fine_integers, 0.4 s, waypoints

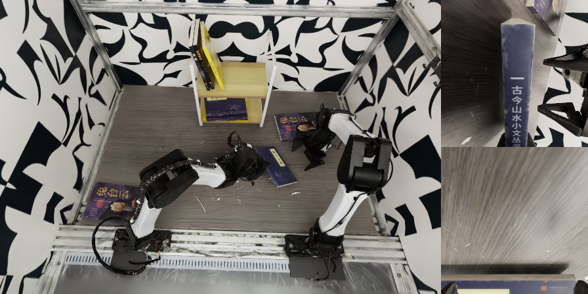R 328 -293 51, -14 27 -95, -90 -44 1, 90. L 288 -151 65, 39 -78 -49, 23 -43 87, 8. Camera -125 38 904, 50 0 -86, 3 -100 2
32786,-29288,5150,-25048,15670,4017,8954,28824,-15098,6475,20328,4927,2775,818

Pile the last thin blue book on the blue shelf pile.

32862,-29611,5416,-25162,15631,3867,8989,29350,-15706,9262,19575,4553,2975,0
